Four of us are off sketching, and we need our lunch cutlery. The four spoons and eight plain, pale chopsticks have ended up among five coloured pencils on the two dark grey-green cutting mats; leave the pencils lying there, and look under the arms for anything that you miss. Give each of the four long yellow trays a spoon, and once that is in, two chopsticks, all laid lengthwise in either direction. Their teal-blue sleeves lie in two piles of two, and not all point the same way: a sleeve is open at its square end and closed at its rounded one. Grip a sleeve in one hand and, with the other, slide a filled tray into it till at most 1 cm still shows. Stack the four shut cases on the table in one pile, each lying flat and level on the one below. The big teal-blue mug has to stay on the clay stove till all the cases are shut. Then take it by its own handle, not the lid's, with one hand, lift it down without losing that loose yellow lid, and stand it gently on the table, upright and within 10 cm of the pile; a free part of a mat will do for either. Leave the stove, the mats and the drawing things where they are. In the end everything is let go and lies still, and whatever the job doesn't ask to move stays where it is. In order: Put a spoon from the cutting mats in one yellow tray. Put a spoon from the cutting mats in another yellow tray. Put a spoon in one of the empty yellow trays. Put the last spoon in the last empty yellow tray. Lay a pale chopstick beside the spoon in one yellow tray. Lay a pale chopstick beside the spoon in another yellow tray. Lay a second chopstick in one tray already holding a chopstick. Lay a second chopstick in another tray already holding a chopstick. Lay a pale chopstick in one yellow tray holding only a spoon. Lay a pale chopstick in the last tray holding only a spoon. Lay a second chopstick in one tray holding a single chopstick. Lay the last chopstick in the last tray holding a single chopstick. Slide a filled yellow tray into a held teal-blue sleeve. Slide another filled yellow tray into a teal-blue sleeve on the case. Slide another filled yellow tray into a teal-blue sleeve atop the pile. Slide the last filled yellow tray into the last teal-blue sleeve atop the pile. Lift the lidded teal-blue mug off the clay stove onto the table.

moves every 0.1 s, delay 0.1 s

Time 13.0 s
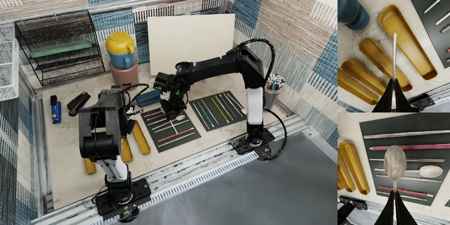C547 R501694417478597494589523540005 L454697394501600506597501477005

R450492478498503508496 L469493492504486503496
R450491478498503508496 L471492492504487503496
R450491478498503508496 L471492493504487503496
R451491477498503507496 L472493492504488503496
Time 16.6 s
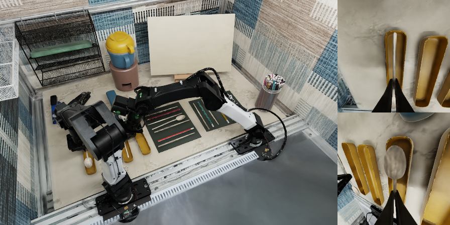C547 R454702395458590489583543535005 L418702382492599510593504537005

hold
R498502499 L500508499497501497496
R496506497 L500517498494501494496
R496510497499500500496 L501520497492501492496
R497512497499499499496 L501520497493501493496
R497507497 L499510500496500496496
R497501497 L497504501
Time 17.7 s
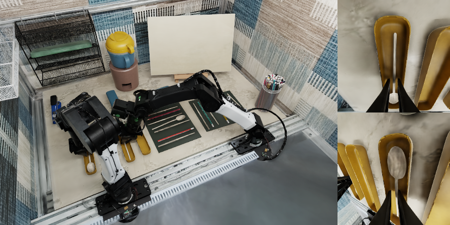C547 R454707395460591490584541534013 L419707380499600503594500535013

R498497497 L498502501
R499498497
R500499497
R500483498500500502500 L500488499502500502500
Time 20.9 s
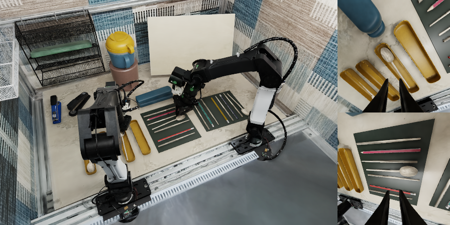C547 R518693426472596499588526540021 L454694400499599513597504475022

R545500515503499494500 L516499509501506502500
R544500515503498494500 L516499510501506502500
R546501515503498494500 L518499511501507502500
R553502517504498493500 L523498515501510502500
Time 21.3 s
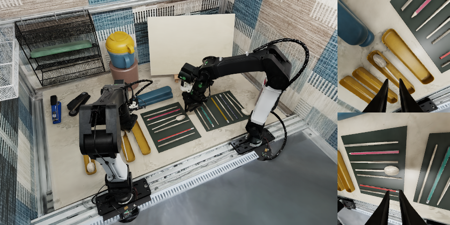C547 R528693431475597501589523540021 L459694402500599512594504467022

R544501512503498494500 L517499512501507502500
R544501511503497493500 L518499512501508502500
R546503511503497493500 L521499513501510502500
R549504511502497493500 L524499515501512502500
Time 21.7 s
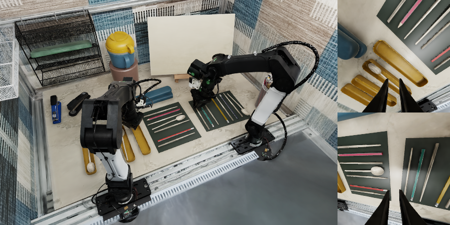C547 R538692436477597504589519540021 L466694406501599512590504458022

R553503513503498493500 L528499516501514501500
R552502513503496492500 L529499517500515501500
R545503509502496493500 L526499515500513501500
R545503509502496493500 L529499515500514501500
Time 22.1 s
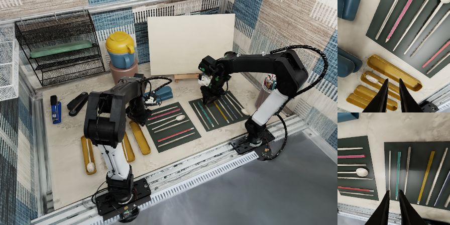C547 R552692444481598508591515540021 L476693412503599511583504444022

R547504508501496493500 L531499514500516501500
R541504504501496493500 L526499511500513501500
R542503505501496493500 L529500512500515501500
R544504505501495493500 L531501512499516501500
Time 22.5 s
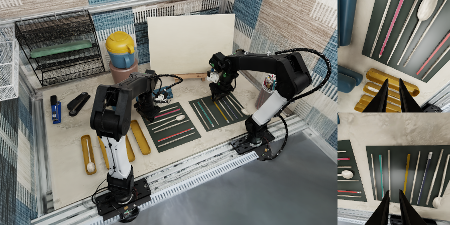C547 R562693449485598510591510541022 L484693417504599511574504433022

R537503502500496494500 L527501510499513501500
R539504502500497494500 L530504511499515501500
R540505503500496494500 L531506511498516500500
R534504500500496495500 L526505509499514500500
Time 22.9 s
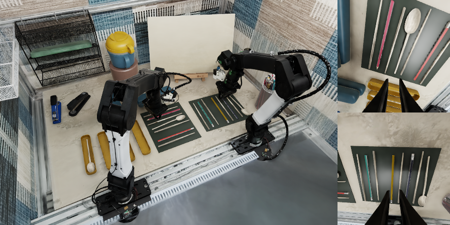C547 R572693454488599512591506541022 L493694422505599510564505423022

R536506502500497495500 L526509507499513500500
R535508502500495495500 L523510505499512500500
R532509501499496495500 L521509507499510500500
R530513500499497495500 L519512505499509500500
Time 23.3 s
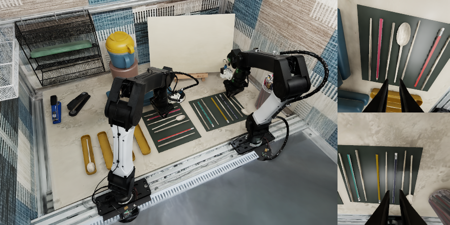C547 R583694458492599514591502540022 L499697425506600508554504416022

R524516499499496496500 L516513503500507499500
R523517499499497496500 L515513503500507499500
R519514498499498497500 L514511504501506499500
R513514497499498498500 L511511503501504499500
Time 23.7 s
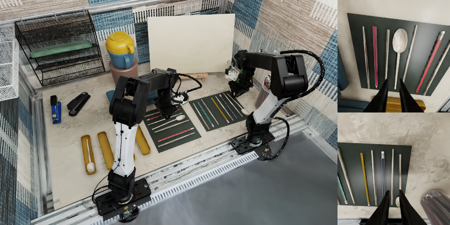C547 R589697460494599514591499542022 L502700426505600506549503413022

R509514495499498498500 L510509502501503499500
R508515493498499498500 L509509501
R508515493 L508510500
R508514493 L507512498
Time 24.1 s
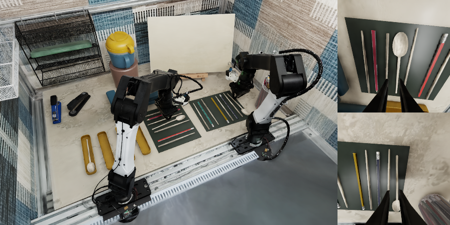C547 R590700461494599515590498544022 L503702427506600508548504413022

R509514493 L507513497
R508513493 L506513496
R507510492 L506512495
R506508491 L505511494
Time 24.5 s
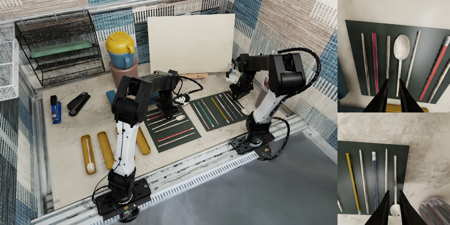C547 R591703461495599515590498544022 L503703428506599509548505413022

R506506491 L505509494
R506506490497500499500 L505509493
R506505490497500499500 L505508493
R505506489497500499500 L505508493
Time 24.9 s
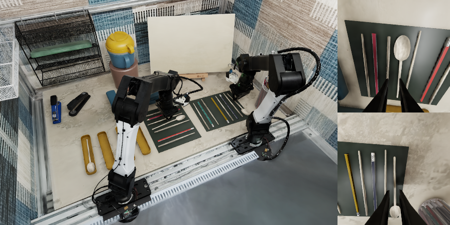C547 R591703462495599515590498544022 L503703428507599509548505412022

R504504490 L504507494
R502502493 L502504497
R502499498 L500502499
R501498499
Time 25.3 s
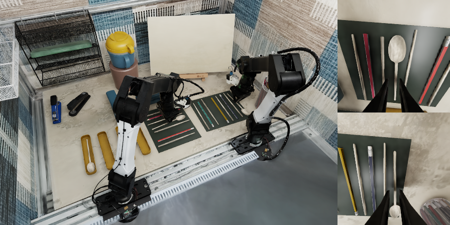C547 R592705460495599513590498544022 L504705427506600507547503412022

R501498500
hold
hold
hold
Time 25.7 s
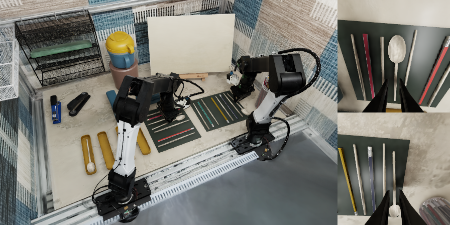C547 R592704460495599514590498544022 L504705427507600507547503412022

hold
R502506496496500499500 L499505499498501500500
R504512494493499499500 L499511497497501501500
R504515493492499499500 L498514497496501502500
R502516493492499499500 L498514497496501502500
R500513494493499499500 L498511497497501501500
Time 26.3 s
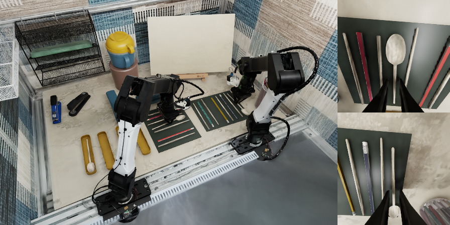C547 R593707458496600509589499545022 L504709426506600504546501411022

R500511495494499499500 L498508498498501501500
R500510496495499499500 L498508498
R499508496495499500500 L498509498497500501500
R499506497496499500479 L498509498497500501478
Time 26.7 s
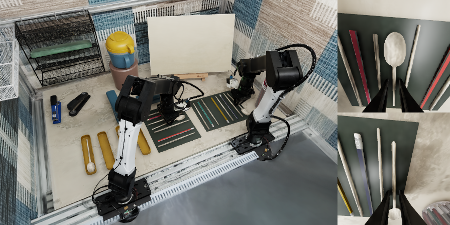C547 R593709457497600505589500545022 L504709426505600503546501411022

R499506497496499500479 L498509498497500501478
R498506497496500500492 L498509497497501501492
R498506497497500500500 L498509497
R498506497497500500500 L498509497
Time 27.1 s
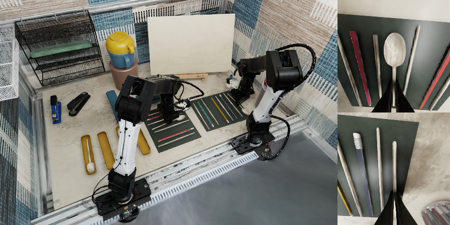C547 R594709458497600505589500545005 L504709426506600503546500411005

R499506497497500500500 L498509497
R499490497497500500496 L498497497
R498474497497500500496 L498486497
R487462492497500501496 L495473495498498501496
R475455491 L491461494499496501496
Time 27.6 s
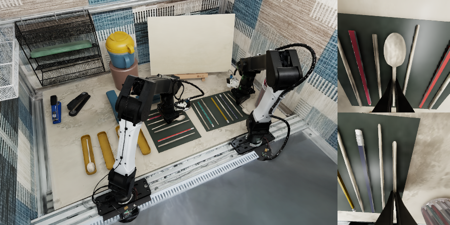C547 R593706457498600502589501545005 L504709425505600502546499411005

R464463483499501502496 L483460491501490500496
R460474478498502502496 L476458489503484499496
R461485477497505502496 L469462488505479499496
R461488480497506503496 L466470485504478499496
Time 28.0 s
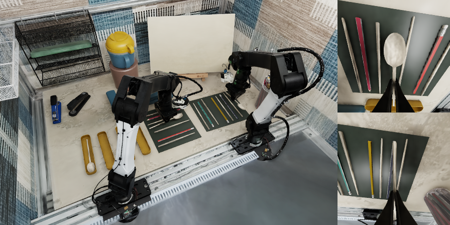C547 R581696452497600502587502550005 L499701422504600501554498416005

R460490483499507503496 L467479484503477500496
R458490486500507504496 L468483485503477500496
R456491486501506505496 L469485487505477500496
R455491486501507505496 L469485489506477500496
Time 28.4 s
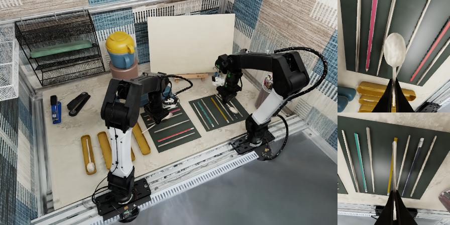C547 R570695445496600500587503550005 L489699415504600500571497429005

R453492486501507505496 L469485491507478500496
R452493487500507505496 L470486493507478500496
R463495493500507505496 L478487497507483501496
R463495493500507505496 L479488497507484501496
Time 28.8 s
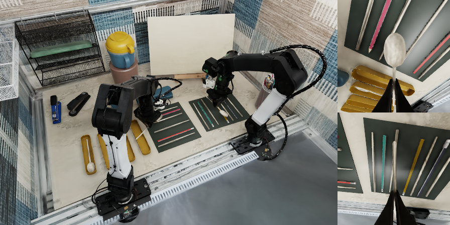C547 R557695439495600499587505549005 L481698410504600502583498444005

R459494491501506505496 L478488497507484501496
R459494491501504505496 L477489496506485501496
R457495491501505505496 L476488497506484501496
R456495490501506505496 L477488496507484502496
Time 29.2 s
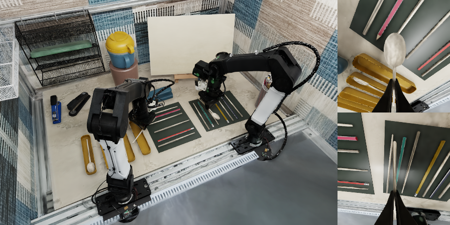C547 R548694435493600499588506548005 L476698407504600503590498455005

R454495489501505505496 L477489495506485502496
R452495488501505505496 L477489495506485502496
R451494488500505506496 L477489496506485502496
R449494486500505506496 L476490494506484502496
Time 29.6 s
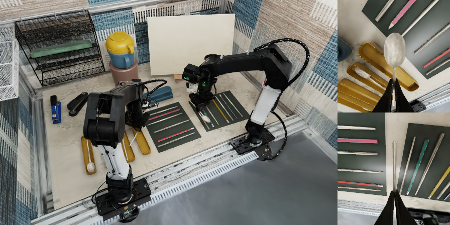C547 R536694431492600499588508547005 L470698404504600505595498468005

R462495490500504505496 L482490497506488502496
R462496489500504505496 L481489498506488502496
R460496488500504504496 L480490497506488502496
R451496484500504505496 L476491495505486502496
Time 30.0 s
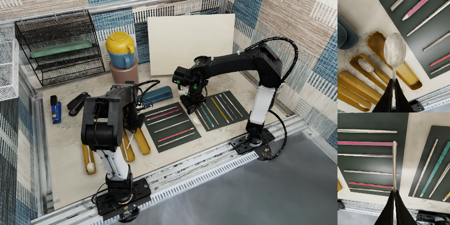C547 R525694427490599498588510546005 L465698402503600506598498478005

R461496488500503504496 L482490496505489503496
R462496488500504504496 L482490497505489503496
R461496488500504504496 L481491495505488503496
R453496483500503504496 L476491493505485503496
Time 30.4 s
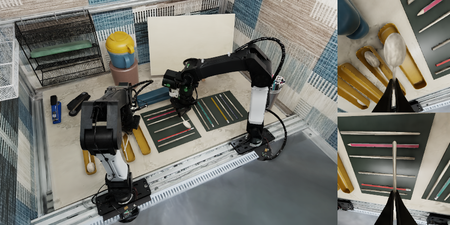C547 R514693423487599498588513545005 L461698399502600507599499488005

R464497486500502503496 L481491496505488503496
R465497486500503503496 L482491496505488503496
R464497486500503502496 L481492495505488503496
R456497483500503503496 L476492493505485503496
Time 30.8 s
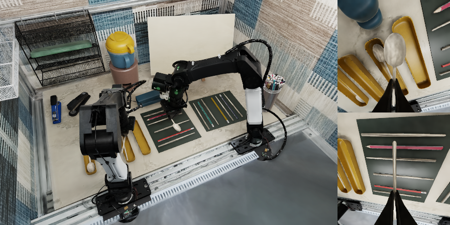C547 R503693418485599498588515545005 L456698397501600508600499499005

R466499486500502502496 L481491496505489503496
R469500486 L480491496505488503496
R467500486500503501496 L479492494505487503496
R462499484500502502496 L477493492504486503496
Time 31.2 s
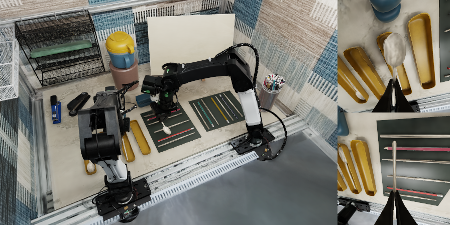C547 R492692414483599497588516544005 L451698395500600509599499510005

R460502481501502502496 L475494491505485503496
R461504481 L474494491505484503496
R466505485501503501496 L476494492504485503496
R472509487 L478495494504486503496
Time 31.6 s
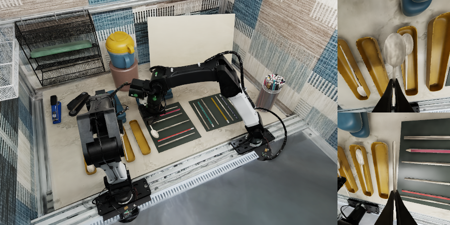C547 R479693408480598496587520545005 L444698391499600509597499525005

R479511489501502500496 L480496495504488503496
R480511491 L481497494504489503496
R484509492 L485495496504491503496
R487510493 L488496499505493504496
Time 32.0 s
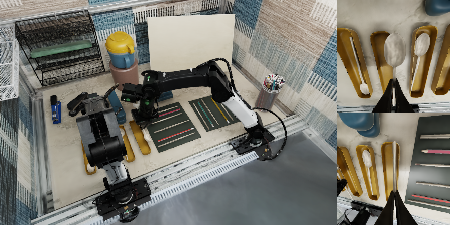C547 R474696406480598496588520544005 L440700388498600509594499535005

R491510495 L491496501505494504496
R492511495 L491498501504495503496
R491511496 L491497501504495503496
R491513495501502502496 L490497501504495503496
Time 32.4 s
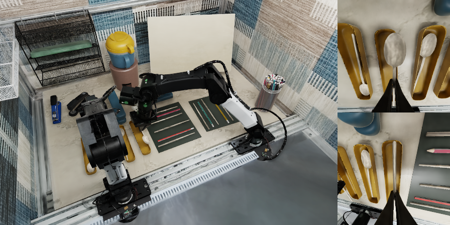C547 R473698405481598496588518544005 L439701388497599510593499537005

R491514495 L492499501504495503496
R491514495 L492498501504496503496
R492511496 L493497502503496503496
R493509496 L493495503503497503496
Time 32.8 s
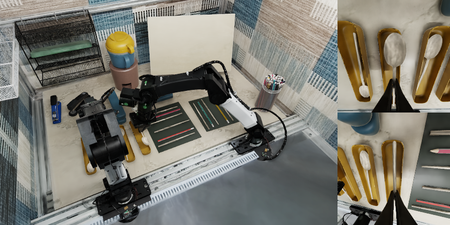C547 R472700405480598496588520543005 L438703387497599510592499539005

R495509496 L494494503503497503496
R495508496 L495494502503497503496
R495508496 L495494502503497503496
R496508496 L495494501503497503496
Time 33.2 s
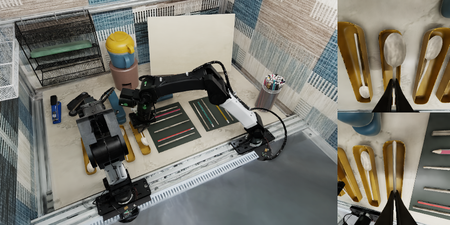C547 R472701405480598497588520543005 L438702387496599511592499540005

R497505498 L495494501502498502496
R498501500 L496495500502498502496
R499498501 L497497500
R499498501 L498498501
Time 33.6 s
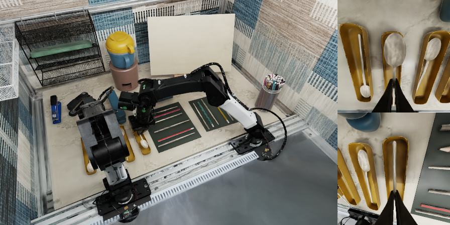C547 R471702404480598497588519543005 L437701388495599513591499541005

R500498501
R500498501
R500498501
R499504499500499499496
R497509498500499498496
R498513498500499497496
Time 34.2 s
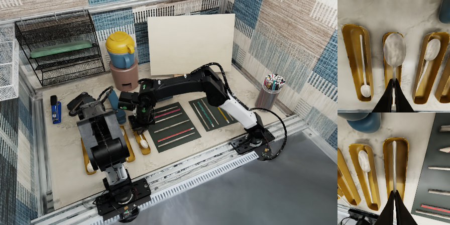C547 R471703404480598498588519543005 L437701388495599513591499542005

R500515498500499496496
R501510498500499497496
R500504498
R499499498500499500514
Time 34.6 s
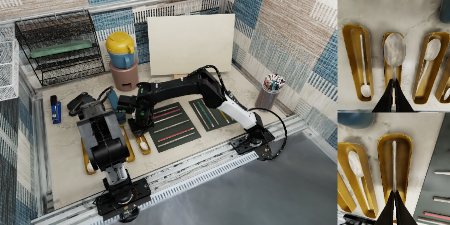C547 R470707404483598497589517543005 L437701388495599513591499542005

R499498498500499500508
R499498498500499500506
R499498498
R500499498
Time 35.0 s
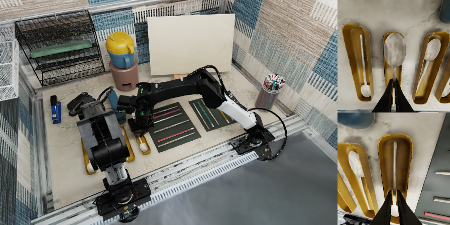C547 R470707404482598497589517543013 L437701388495599513591499542005

hold
R502502499
R501484500500500501500
R500467500500500503500
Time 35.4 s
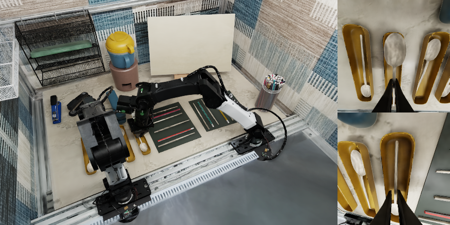C547 R470706403483598497589517543013 L437701388495599513591499542005

R509458505500500504500
R520455510501500505500
R534461516501501503509
R540466523502501503509
